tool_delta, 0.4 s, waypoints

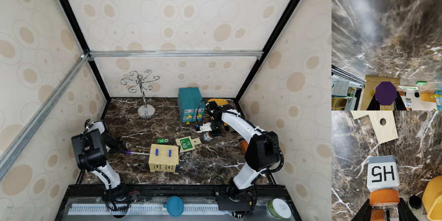R 299 755 448, 10 99 6, 5 -7 100, 36. L -247 813 356, 57 81 -13, 9 9 99, 17. Camera 883, 0 76 65, 100 -1 0

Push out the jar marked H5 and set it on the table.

R453537516507457492494 L500500500500500500483
